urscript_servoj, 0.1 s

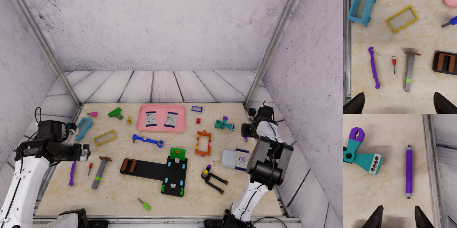R joints -24 111 82 -34 -10 -17, 437 -478 94, 49 -5 -87, -10 -99 0, 40. L joints 10 63 65 -67 4 9, 249 333 212, 45 0 -89, 0 -100 0, 90. Camera -133 -67 892, 66 0 -75, 0 -100 0
servoj([-0.4192, 1.9294, 1.4268, -0.5973, -0.1792, -0.2960]) # right
rq_move(140) # right
servoj([0.1727, 1.0998, 1.1387, -1.1624, 0.0626, 0.1494]) # left
rq_move(0) # left

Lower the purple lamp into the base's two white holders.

servoj([-0.4272, 2.0129, 1.4827, -0.5438, -0.1826, -0.2944]) # right
rq_move(142) # right
